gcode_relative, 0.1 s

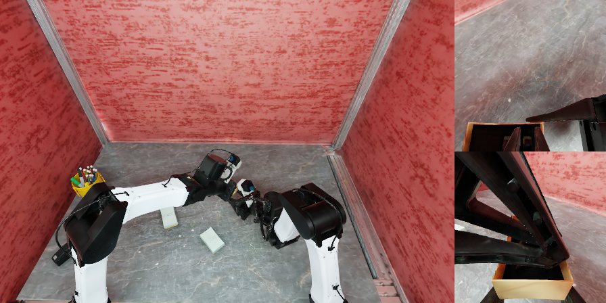R 388 -63 80, 63 76 -14, 77 -64 1, 45. L 399 -57 130, 57 -49 -66, -65 -76 0, 12. Camera -117 -52 815, 71 1 -71, 2 -100 0

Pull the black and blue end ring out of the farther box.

T1 G91 G1 X0.0 Y0.0 Z0.0 A0.0 B0.0 C0.0 S41.4
T2 G91 G1 X0.0 Y0.0 Z0.0 A0.0 B0.0 C0.0 S11.4
